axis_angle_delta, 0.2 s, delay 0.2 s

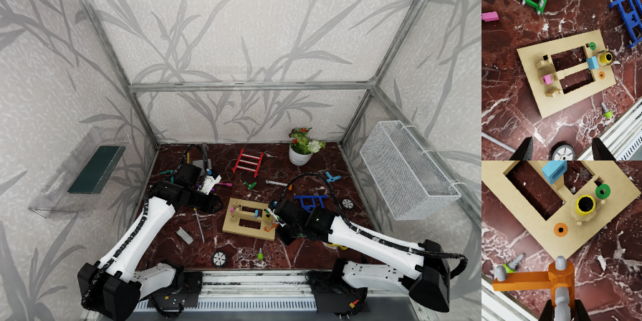R 154 -101 127, 26 25 -93, 60 -80 -4, 15. L 229 148 207, 24 -51 -83, -48 -80 36, 47. Camera -119 46 888, 64 1 -77, 0 -100 -1

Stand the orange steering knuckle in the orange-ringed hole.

right position: 6.9 6.1 1.0; rotation: 0.69 -0.57 -0.45 31.0; gripper: 0.0
left position: 1.1 -8.2 -0.4; rotation: -0.56 0.44 -0.70 22.9; gripper: 2.9
